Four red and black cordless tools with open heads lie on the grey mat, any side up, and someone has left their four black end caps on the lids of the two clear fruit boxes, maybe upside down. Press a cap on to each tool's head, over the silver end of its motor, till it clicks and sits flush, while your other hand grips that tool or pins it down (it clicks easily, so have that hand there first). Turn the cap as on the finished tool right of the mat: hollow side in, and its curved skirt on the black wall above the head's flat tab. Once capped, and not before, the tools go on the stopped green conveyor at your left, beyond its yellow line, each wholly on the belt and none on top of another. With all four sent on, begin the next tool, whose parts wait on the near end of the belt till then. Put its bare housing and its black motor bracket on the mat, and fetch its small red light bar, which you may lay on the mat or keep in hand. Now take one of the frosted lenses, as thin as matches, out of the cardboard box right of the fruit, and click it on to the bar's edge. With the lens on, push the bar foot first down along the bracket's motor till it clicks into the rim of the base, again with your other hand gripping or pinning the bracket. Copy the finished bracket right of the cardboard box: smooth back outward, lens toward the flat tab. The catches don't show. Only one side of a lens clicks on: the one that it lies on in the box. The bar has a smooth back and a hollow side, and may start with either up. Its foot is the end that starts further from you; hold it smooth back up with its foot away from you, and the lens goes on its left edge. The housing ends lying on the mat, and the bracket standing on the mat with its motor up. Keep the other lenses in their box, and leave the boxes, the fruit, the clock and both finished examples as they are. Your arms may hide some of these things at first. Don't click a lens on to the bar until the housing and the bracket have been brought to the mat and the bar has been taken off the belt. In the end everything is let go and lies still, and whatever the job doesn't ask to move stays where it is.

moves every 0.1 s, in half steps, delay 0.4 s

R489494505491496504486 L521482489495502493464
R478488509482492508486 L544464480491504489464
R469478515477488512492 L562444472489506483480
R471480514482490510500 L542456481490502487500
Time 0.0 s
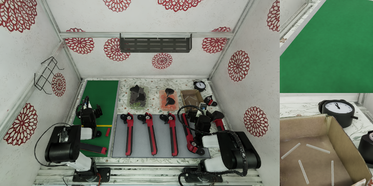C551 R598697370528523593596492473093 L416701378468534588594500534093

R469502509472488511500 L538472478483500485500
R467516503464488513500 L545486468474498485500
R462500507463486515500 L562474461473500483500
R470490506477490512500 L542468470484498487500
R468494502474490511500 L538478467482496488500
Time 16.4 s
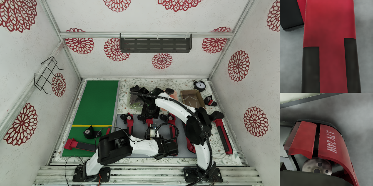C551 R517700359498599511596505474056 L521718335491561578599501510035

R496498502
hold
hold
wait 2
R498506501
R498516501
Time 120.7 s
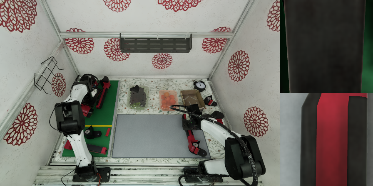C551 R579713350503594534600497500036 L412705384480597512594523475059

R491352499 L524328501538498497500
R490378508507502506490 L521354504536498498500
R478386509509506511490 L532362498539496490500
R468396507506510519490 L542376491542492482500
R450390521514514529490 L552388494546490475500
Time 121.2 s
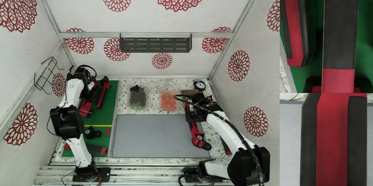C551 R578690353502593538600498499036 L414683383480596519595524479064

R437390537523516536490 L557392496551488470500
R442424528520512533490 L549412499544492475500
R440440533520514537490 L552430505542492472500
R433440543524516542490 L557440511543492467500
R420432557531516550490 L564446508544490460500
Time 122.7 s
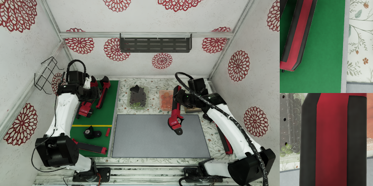C551 R553662367467572561583553483036 L436666376520581556596472505064

R393416566531490574490 L579442508533508445500
R392412564531486574490 L580442506532510446500
R393408560531482574490 L580440506531512444500
R394408557531478574490 L581442501527514445500
R394408553528476573490 L580440499527516445500
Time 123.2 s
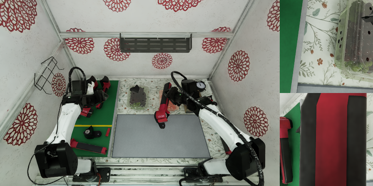C551 R538664377449555566562577484036 L448671374542568561582443507064

R393408549528472573490 L582438499525520446500
R393410544527470571490 L581438497523522447500
R393412540526466569490 L580438495522524450500
R395406539526464569490 L580444495519526451500
R419388525531470559490 L559446497518522464500
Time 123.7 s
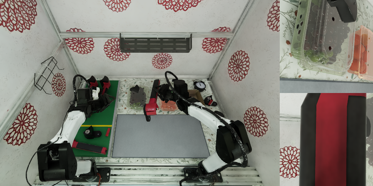C551 R523666388431534564534593487036 L460676372563551559559420507064

R433398515532474552490 L553448497517522467500
R441416509533474547490 L552446496517522469500
R440436512531476543490 L555454492516524470500
R451460507528480536490 L552458489515522474500
R464462497525484529490 L542452491517520478500
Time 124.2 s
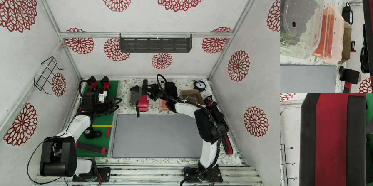C551 R508674397417515554508599485036 L472678369579534550536407506064

R473446492528488525490 L536448494518518482500
R477434492531490524490 L532450493520516485500
R478436494530492520490 L527456493519514488500
R480444493526492520490 L525458492520512490500
R481450495522492517490 L524458495520512490500
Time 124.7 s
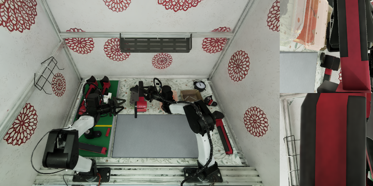C551 R502681400412504547496599485036 L479679368588524542522403509064

R481452495522492517490 L524460495518512492500
R481452495522494517490 L522460495518512492500
R481452495522494517490 L521460493518510492500
R481448495521494515490 L519458494521510493500
R481442495521494515490 L517458495521508493500
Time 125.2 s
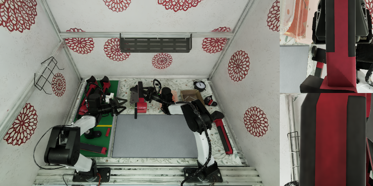C551 R502683400411499546493599489036 L481679368591519538517402509064

R482438494521494515490 L515460494520508496500
R482438494521494515490 L513460495520506496500
R482440494521494515490 L513462495521506498500
R482440494520494516490 L513462495521506498500
R483442496519496514490 L511464495518506497500
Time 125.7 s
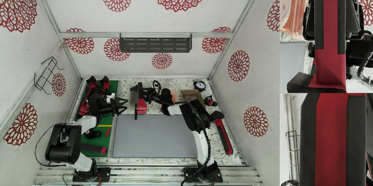C551 R501685400411499545493599489036 L483679368592517536515402510064

R490450498515498511490 L506468498516504498500
R497464499512500508490 L502472499513502499500
R503480501509500505490 L502480499508500499500
R503492501 L501486502
R503498503 L501494502
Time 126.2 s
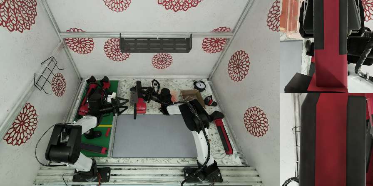C551 R499681400410493543489599493036 L484677367593515534514401505064

R503504503
R502508504
R502508504
R501506502
R501504502
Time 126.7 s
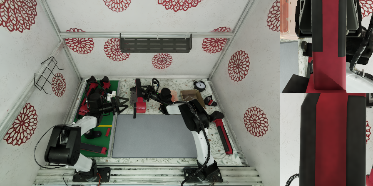C551 R499677399410487541486599499036 L484674367593512534513401500064

hold
hold
L514498529502498499500
L527496556
L539494579506496498500
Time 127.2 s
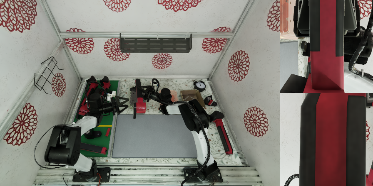C551 R499677399410488542486599498036 L484674367593512534513401500064

L528502568504494498500
L535508557502492499500
L540510549502494499500
L547512550
L531514537
L523514529499494498500
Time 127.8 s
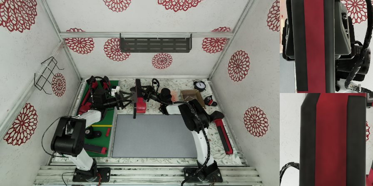C551 R499677399410488542486599498036 L490672376593511534512401498064

L523512525499494498500
L528512525
L526512522
R494498496 L522514512
R490498491 L523518503498500501500
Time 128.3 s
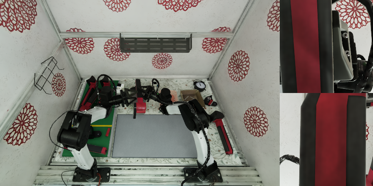C551 R499678399410488542486599498036 L497673381593510535511401498064

R486498488 L526520500496502502500
R486498488 L529524497496504500500
R486496488 L532528493494506500500
R492498490 L519524499496504500500
R505496502 L503518507
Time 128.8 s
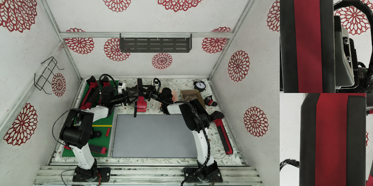C551 R501678401411489545486599498036 L499673384592510538511401498064

R511496506 L499514509
R512496508 L499514509
R509496507 L499516509
R509496505 L499514507
R503496503 L498506505
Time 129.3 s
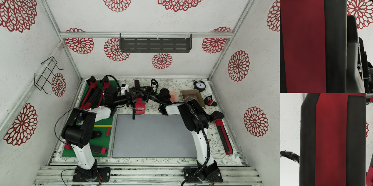C551 R497678398409489540486599497036 L504675382593510534511401500064

L497498503
L499496503
hold
hold
hold
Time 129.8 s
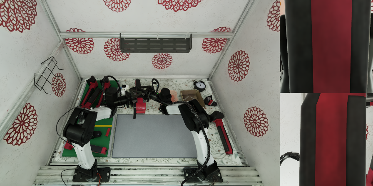C551 R498678399410489542486599497036 L504677382593511534511401501064

L500502500500500500460
L500502500500500500460
L500502500500500500460
R499504498 L500496500500500500465
R499504498 L500496500500500500465
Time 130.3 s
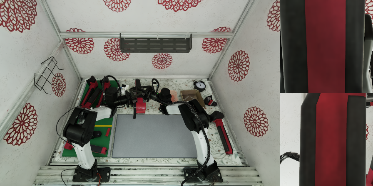C551 R498678399410489542486599497036 L504677383593510534511401500056

R499504498 L500496500500500500465
R500504500
R500504500
R500504500
R500504500
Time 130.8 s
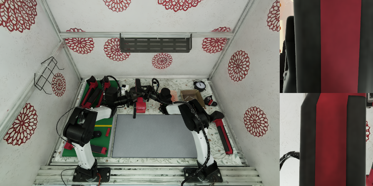C551 R498677399410488541486599498036 L504677383593511535511401501035

R502504499
R502504499
R500504500
R500504500
hold
R502504499
R500504500
hold
R499504498
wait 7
R500502500499500498514 L500500500
R500500500499500498514 L501500502
R500500500499500498513
hold
R521504489 L501494502
R545508479 L503492501
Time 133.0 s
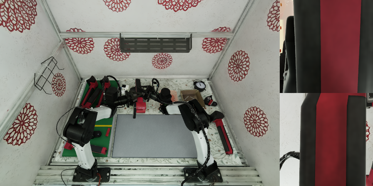C551 R498677399410488542486599498042 L504678383593512534512401502035

R558510472502508490500 L502492499
R561502475509516485500 L503492501
R535492485515520479500 L470484501504502500490
R512494497515522472500 L442478502
R501504508510522472500 L428474499
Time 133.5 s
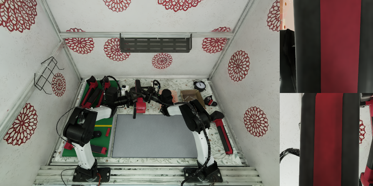C551 R502680397410491543488599496048 L504678383593513535512401504035

R495522509504520468500 L418466495503502503490
R490532506500520463500 L422464485503506503490
R490534508498518464500 L432468478502510504490
R490528508500518463500 L431472479500510500490
R491520510502516462500 L427474480497510499490
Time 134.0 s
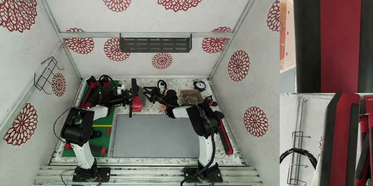C551 R508676395415496553500600506048 L496677385592512537512401503035

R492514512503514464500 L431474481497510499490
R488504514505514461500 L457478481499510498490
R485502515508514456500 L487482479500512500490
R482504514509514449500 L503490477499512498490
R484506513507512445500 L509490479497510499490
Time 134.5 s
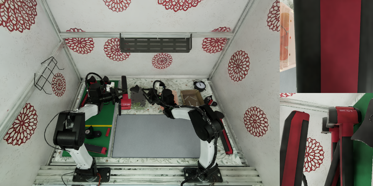C551 R506681395422513561522597507048 L479672386592512538512401502035

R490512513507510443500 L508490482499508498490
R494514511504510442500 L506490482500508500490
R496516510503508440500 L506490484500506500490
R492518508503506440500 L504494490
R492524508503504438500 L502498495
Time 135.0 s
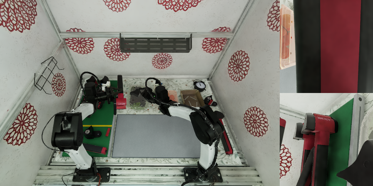C551 R502681397432529567547587511048 L474670386592512537512401502035

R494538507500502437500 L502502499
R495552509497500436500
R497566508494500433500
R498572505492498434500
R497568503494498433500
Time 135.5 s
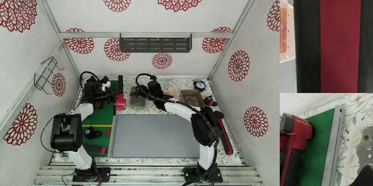C551 R499677398445542572572567515048 L475669383593512535512401501035

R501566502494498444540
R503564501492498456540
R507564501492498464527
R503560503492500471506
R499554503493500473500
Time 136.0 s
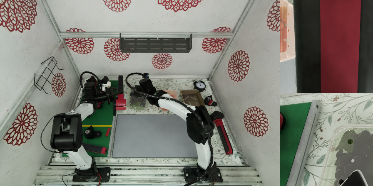C551 R497679400461556573590539519057 L475669383593512535512401502035

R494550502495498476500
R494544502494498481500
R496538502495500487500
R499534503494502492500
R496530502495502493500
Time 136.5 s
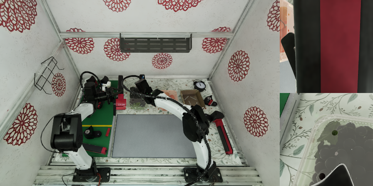C551 R497685400470563572596522520093 L475669383593512535512401502035

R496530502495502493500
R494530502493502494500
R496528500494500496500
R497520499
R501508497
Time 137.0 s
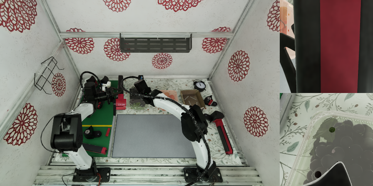C551 R497687400473564572596517521093 L475669383593512535512401502035

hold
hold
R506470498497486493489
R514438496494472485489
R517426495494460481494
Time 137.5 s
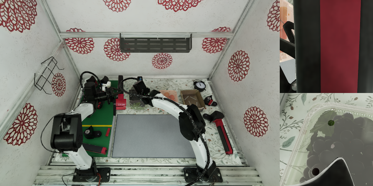C551 R497690400475566571597515521093 L475669383593512535512401502035

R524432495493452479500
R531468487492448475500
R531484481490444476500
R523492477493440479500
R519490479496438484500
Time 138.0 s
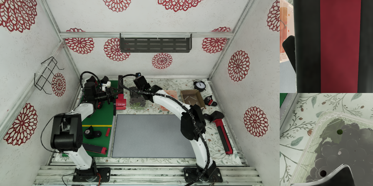C551 R497682401470568567594510532083 L475669383593512535512401502035

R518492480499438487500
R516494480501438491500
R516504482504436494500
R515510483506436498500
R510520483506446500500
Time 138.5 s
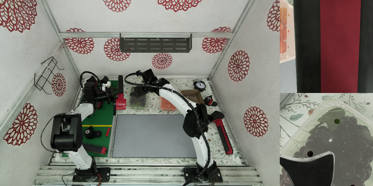C551 R503680400462576553581500558083 L475669383593512535512401501035

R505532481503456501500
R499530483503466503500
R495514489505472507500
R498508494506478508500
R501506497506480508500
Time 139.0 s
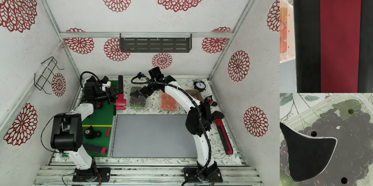C551 R508683399451578540560496580083 L475669384593512535512401501035

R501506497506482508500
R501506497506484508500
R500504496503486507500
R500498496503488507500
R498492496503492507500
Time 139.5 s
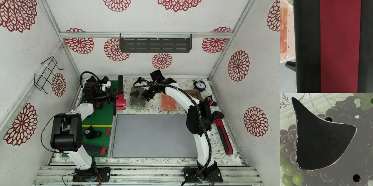C551 R508689397447578534549495587083 L475669384593512535512401501035

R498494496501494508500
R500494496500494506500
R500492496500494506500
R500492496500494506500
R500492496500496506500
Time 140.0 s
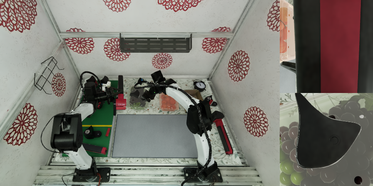C551 R509691397445577532544494589083 L475669384593512535512401501035

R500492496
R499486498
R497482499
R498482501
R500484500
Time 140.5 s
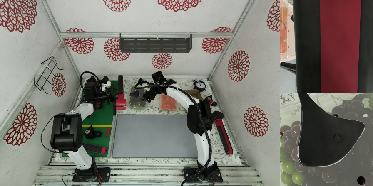C551 R509692397443576531543496590083 L475669384593512535512401501035

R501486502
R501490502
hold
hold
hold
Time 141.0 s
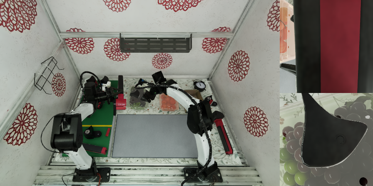C551 R508691397442575530542496591083 L475669384593512535512401502035

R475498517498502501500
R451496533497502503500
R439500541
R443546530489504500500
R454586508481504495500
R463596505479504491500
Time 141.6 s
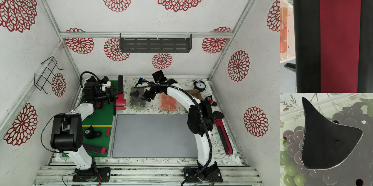C551 R507687398441574533542494590083 L475669384593512535512401502035

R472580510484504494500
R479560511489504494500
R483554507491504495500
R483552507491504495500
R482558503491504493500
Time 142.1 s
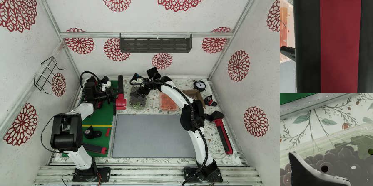C551 R498687404438571533542495590083 L475669384593512535512401502035

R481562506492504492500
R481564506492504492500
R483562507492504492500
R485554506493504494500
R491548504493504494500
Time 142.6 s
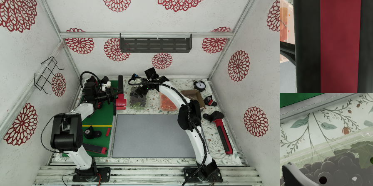C551 R496689406438571533543495590083 L475669384593512535512401502035

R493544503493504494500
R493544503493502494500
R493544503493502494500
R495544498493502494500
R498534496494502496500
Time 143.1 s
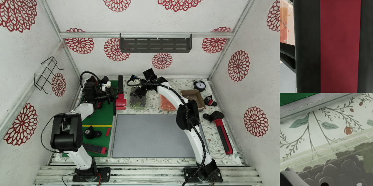C551 R494692406439572533543496590083 L475669384593512535512401502035

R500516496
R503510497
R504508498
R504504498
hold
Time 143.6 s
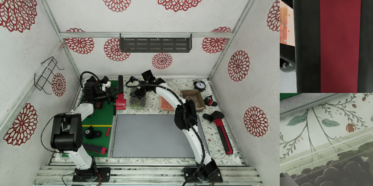C551 R493696407440573532544496590083 L475669384593512535512401502035

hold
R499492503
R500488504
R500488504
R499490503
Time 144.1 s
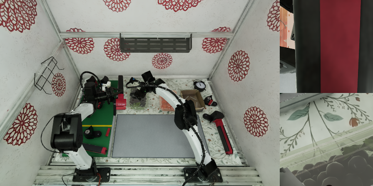C551 R493699406441575531544498590083 L475669384593512535512401502035

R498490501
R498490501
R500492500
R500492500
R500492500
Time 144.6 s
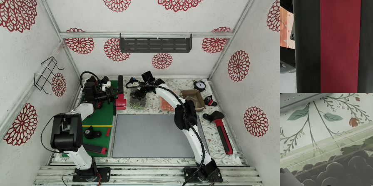C551 R493699406441574531544497590083 L475669384593512535512401502035

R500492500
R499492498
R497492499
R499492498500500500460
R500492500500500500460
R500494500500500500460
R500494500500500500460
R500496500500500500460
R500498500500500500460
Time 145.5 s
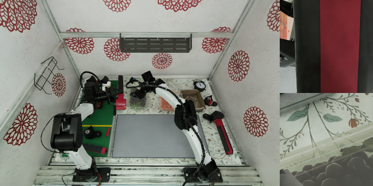C551 R493698407441574531544497590061 L475669384593512535512401502035

hold
hold
hold
hold
R500476500 L500490494513494505490
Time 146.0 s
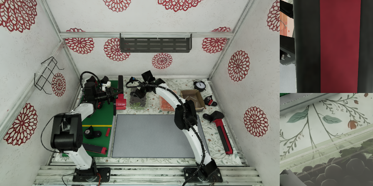C551 R493697407441574532544497590057 L475669384593512535512401502035

R500454500503500503490 L498480486528488510490
R501430491498504510490 L499470477540482514490
R503432477486508514490 L499460466550480516490
R505438461471510519490 L500448468557478517490
R503432455464512523490 L497448473561476516490
R502436454459514526490 L494452474561474516490
R506448452454516525490 L492454475558472515490
R508458451450516525490 L490450476559470512490
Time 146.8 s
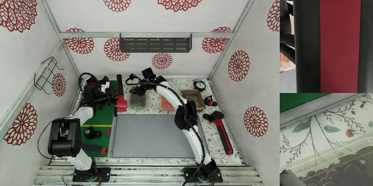C551 R492689406439572532546500589057 L475667381590512543518402490035

R507462449449516523490 L490444476561470511490
R507464449449516523490 L489442474562468509490
R505466450448516521490 L487442475561466507490
R505468450448516521490 L485440474562464504490
R505476450445514519490 L482436473564462502490
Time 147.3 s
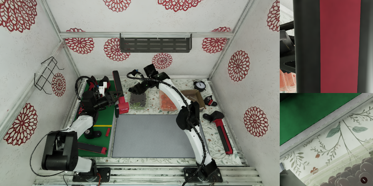C551 R492680399431569521552527581057 L476661375583504556528411465035

R507482449444514517490 L481432471564460497490
R508484451444514517490 L480428467563460495490
R508480451443514515490 L477424466564458493490
R507476449443514515490 L472422464563456491490
R505474450445514514490 L471432473550464490490
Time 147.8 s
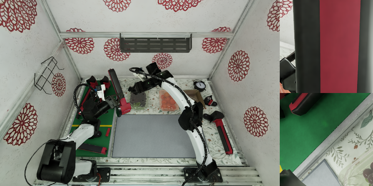C551 R492673391424565509554554564057 L476656370574489566538425445035

R507476449443512515490 L470446480536472492490
R508476451443512513490 L471460488524480495490
R509478453443512513490 L476476490516484496490
R509480453442512511490 L482482488512488497490
R508480451441510509490 L483486490510490498490
